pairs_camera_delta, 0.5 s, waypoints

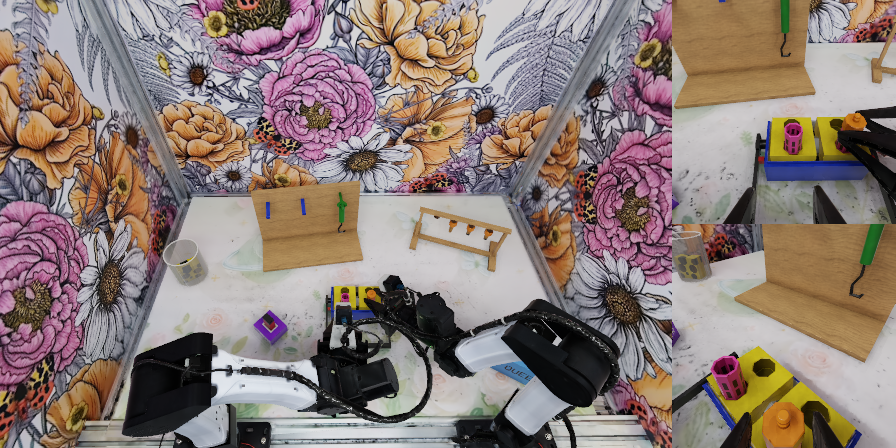R 93 183 871, -69 -33 64, 69 -55 47, 35. L 13 223 783, 0 -49 87, 100 1 1, 34. Camera 880, 0 -65 -76

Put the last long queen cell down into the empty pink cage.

R: position x=+16 y=+6 z=-13 rotation rx=-0.2 ry=+0.8 rz=+0.1 grip=+1 | L: rotation rx=+0.1 ry=+0.0 rz=+0.0 grip=-1
